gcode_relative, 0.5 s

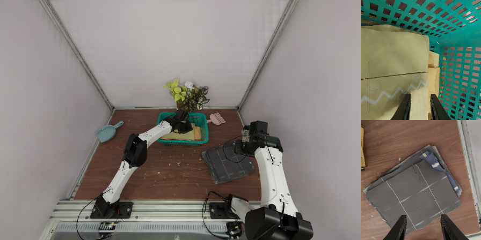R 253 -382 179, 35 -9 -93, -26 -97 0, 45. L 480 -125 57, 32 -55 -77, 3 -81 59, 24. Camera -54 -64 798, 65 1 -76, 0 -100 -1

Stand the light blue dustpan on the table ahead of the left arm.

T1 G91 G1 X0.0 Y0.0 Z0.0 A0.0 B0.0 C0.0 S45.8
T2 G91 G1 X-0.4 Y-0.6 Z-1.6 A0.0 B0.2 C-0.1 S24.6
